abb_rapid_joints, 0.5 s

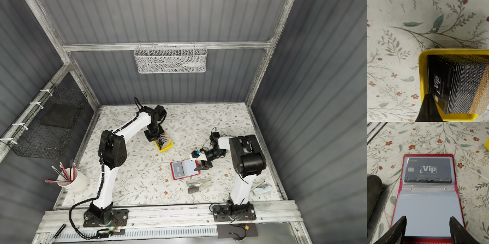R joints 7 105 50 -39 -52 -96, 245 -136 23, -16 77 -61, 98 20 0, 54. L joints -29 132 117 -75 -2 -58, 395 89 63, 1 2 -100, 47 -88 -1, 0. Camera -137 -67 886, 63 -1 -78, -4 -100 -1
T_ROB_R: MoveAbsJ [7.3,105.3,50.3,-38.9,-51.6,-95.8], vmax, fine, tool0;
T_ROB_R: g_MoveTo 54.2;
T_ROB_L: MoveAbsJ [-29.3,131.7,117.5,-75.2,-1.6,-57.8], vmax, fine, tool0;
T_ROB_L: g_MoveTo 0.2;

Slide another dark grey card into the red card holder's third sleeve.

T_ROB_R: MoveAbsJ [7.4,105.4,49.8,-37.9,-50.0,-94.9], vmax, fine, tool0;
T_ROB_R: g_MoveTo 55.1;
T_ROB_L: MoveAbsJ [-29.2,131.1,117.0,-75.1,-1.6,-57.8], vmax, fine, tool0;
T_ROB_L: g_MoveTo 0.0;
